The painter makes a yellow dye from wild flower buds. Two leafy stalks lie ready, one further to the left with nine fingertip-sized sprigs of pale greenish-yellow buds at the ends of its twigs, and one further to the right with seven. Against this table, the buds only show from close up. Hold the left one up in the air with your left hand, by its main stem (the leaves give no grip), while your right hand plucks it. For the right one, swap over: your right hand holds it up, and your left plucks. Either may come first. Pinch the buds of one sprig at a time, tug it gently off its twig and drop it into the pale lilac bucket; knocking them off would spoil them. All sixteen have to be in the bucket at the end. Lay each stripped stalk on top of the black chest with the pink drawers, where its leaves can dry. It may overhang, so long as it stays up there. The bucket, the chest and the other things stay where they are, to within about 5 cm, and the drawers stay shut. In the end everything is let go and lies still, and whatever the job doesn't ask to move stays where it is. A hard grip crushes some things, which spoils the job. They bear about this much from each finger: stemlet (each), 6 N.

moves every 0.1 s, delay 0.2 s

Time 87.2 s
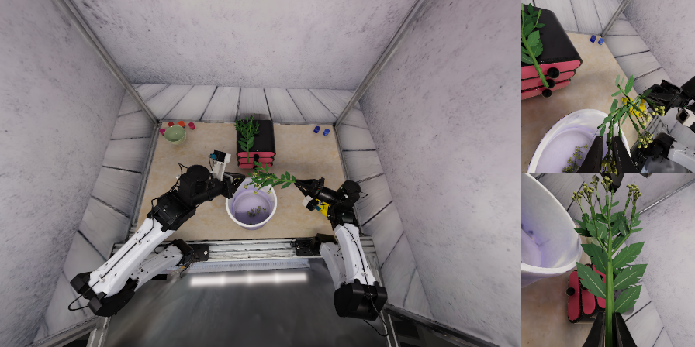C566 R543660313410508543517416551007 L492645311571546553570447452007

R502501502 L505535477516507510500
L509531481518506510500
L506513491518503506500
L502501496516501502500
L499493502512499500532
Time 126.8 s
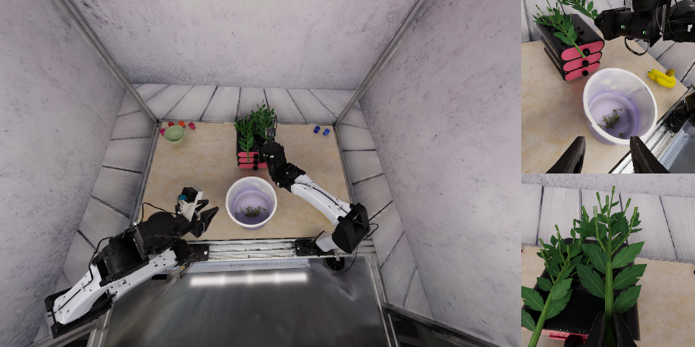C566 R515663361487542590599499515008 L469646285556554562581479445040

R500516502499507500494
R499514503500506500494
R499510503500505500494
R500508502501504499494
R500507502502504499494
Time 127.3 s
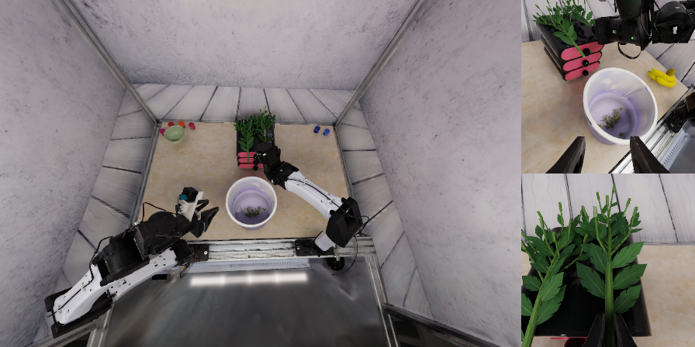C566 R515670362492548587600503507008 L469647285556554562581479445040

R500507501503503499494
R500509502503503499494
R500508502503503498494
R501507502502503498494
R501505501502503498494
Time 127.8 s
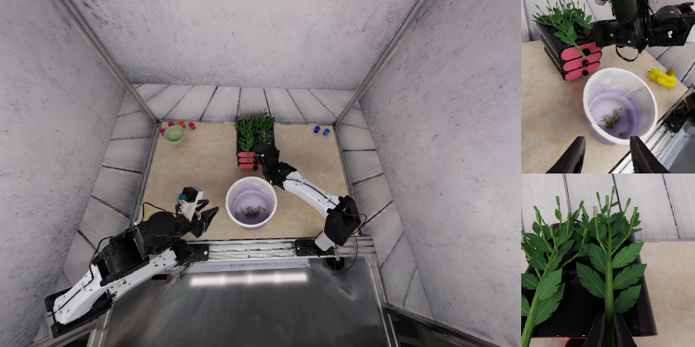C566 R514672362493549587600503506008 L469647285556554562581479445040

R502504501502502498494
R502504501502502498494
R502504501502502498494
R501503501502502498494
R501502500
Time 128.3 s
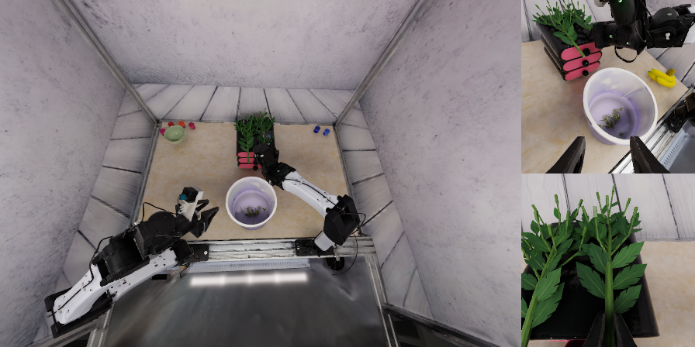C566 R514673362494548587600503505008 L469647285556554562581479445040

hold
hold
hold
hold
hold
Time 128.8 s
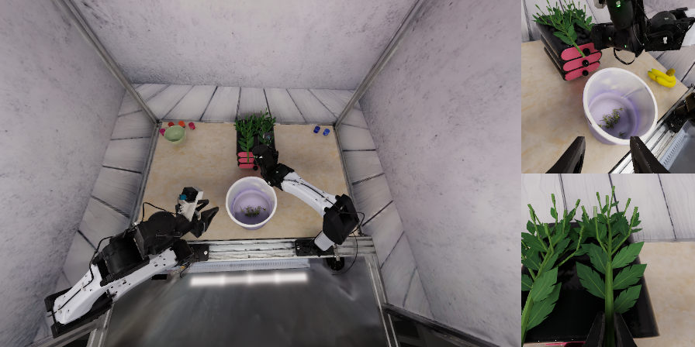C566 R514674362496547588600502503008 L469647285556554562581479445040

hold
R500500500500500500524
R500500500500500500524
R500500500500500500518
hold
hold
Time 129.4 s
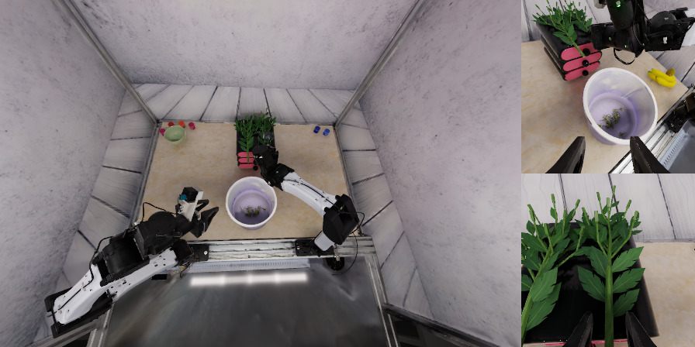C566 R514674362496547588600502503030 L469647285556554562581479445040

hold
R500495497
R500490494
R500477483
R501464473
R502451464
R504443460502501503500
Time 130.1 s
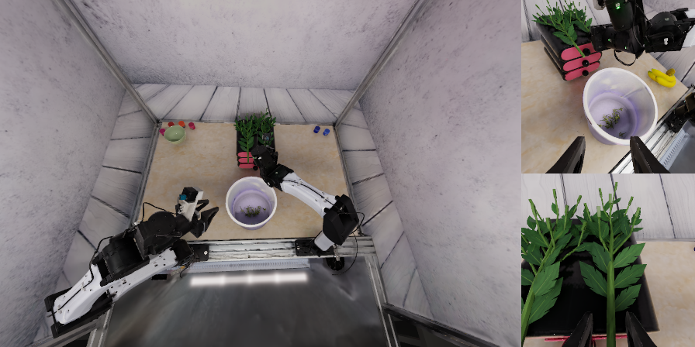C566 R513674360496548588600500504030 L469647285556554562581479445040

R507453467502502503500
R509468475500503502500
R509484486499503501500
R508490493499503500500
R506489495
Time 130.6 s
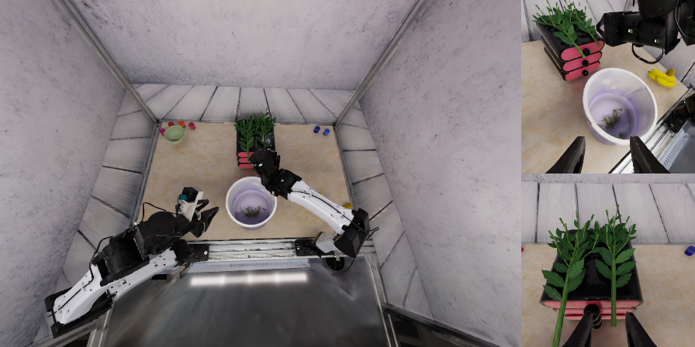C566 R513659348494546589600501506030 L469647285556554562581479445040

R505488497
R504487497501501503500
R503486498501501503500
R503487498501501503500
R502489498
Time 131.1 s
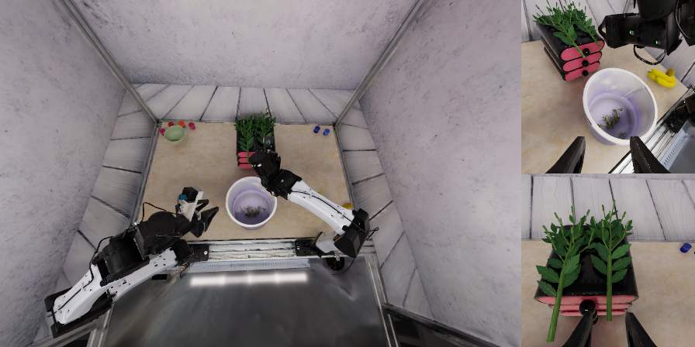C566 R514660347496548588600499505030 L469647285556554562581479445040

R502494498
hold
hold
hold
hold
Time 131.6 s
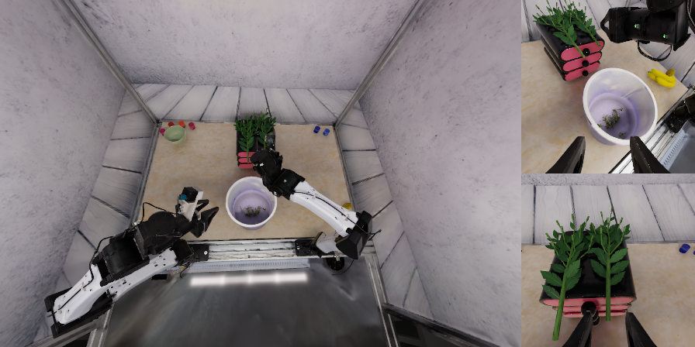C566 R515657347496547588600502504030 L469647285556554562581479445040

hold
hold
hold
hold
hold
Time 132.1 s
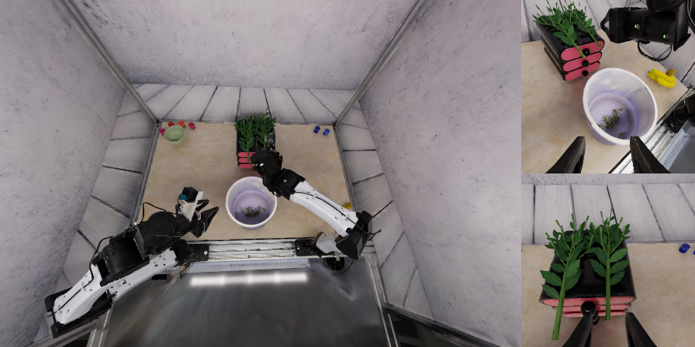C566 R515657347496547588600502504030 L469647285556554562581479445040

hold
hold
hold
hold
hold
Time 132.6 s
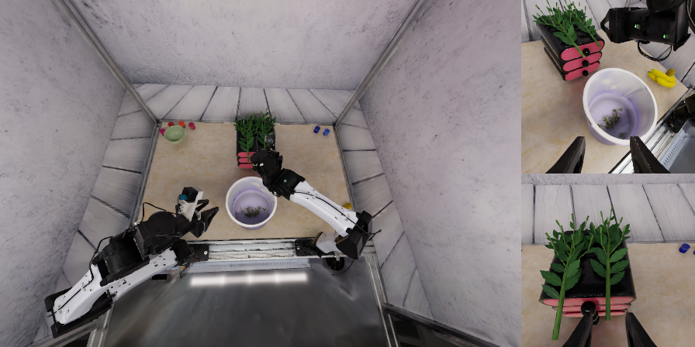C566 R515657347496547588600502504030 L469647285556554562581479445040

hold
hold
hold
hold
hold
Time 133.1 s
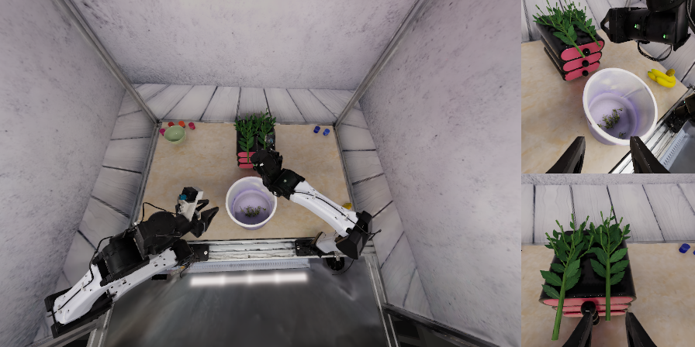C566 R515657347496547588600502504030 L469647285556554562581479445040

done
